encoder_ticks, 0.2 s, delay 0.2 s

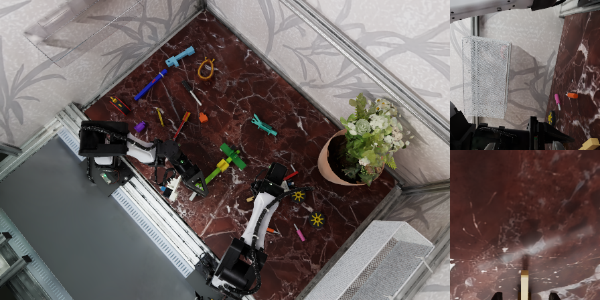R joints 18 109 74 -54 0 43, 327 -198 34, 2 0 -100, -42 -91 -1, 30. L joints -43 104 27 76 52 83, 180 -50 148, -10 -100 -1, -13 2 -99, 37. Camera 179 -152 1166, 15 15 -98, 71 -70 0
2255,3284,2884,1435,2049,2533,30,1555,3228,2359,2912,2637,2996,37

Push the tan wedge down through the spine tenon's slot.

2256,3313,2876,1458,2046,2533,29,1555,3228,2359,2912,2637,2996,38
